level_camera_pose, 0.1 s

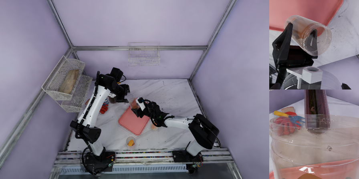R 4 753 434, -77 34 54, 61 11 79, 64. L -47 603 426, 46 87 19, 11 -27 96, 66. Camera 899, 0 78 63, 100 0 0
R501688359423534554561511579064 L488651356546587519511473596066

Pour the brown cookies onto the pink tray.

R499697352421553532557543570051 L488651356546587519511473596050
